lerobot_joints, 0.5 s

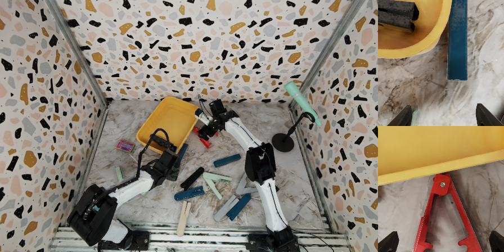R joints 23 144 129 -50 -15 -26, 524 -38 70, 30 39 -87, 80 -60 0, 94. L joints -34 87 44 -17 -12 -13, 302 139 69, 53 -12 -84, -30 -95 -6, 63. Camera -90 33 986, 57 2 -82, 2 -100 -1
{"right_j1.pos": 23.4, "right_j2.pos": 144.1, "right_j3.pos": 128.7, "right_j4.pos": -49.5, "right_j5.pos": -14.5, "right_j6.pos": -26.3, "right_grip.pos": 100, "left_j1.pos": -34.0, "left_j2.pos": 86.6, "left_j3.pos": 44.2, "left_j4.pos": -17.3, "left_j5.pos": -11.6, "left_j6.pos": -12.7, "left_grip.pos": 67}

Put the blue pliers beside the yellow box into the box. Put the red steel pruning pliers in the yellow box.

{"right_j1.pos": 23.5, "right_j2.pos": 143.8, "right_j3.pos": 128.0, "right_j4.pos": -49.7, "right_j5.pos": -14.4, "right_j6.pos": -26.1, "right_grip.pos": 100, "left_j1.pos": -34.6, "left_j2.pos": 86.6, "left_j3.pos": 43.2, "left_j4.pos": -10.8, "left_j5.pos": -8.9, "left_j6.pos": -11.5, "left_grip.pos": 68}
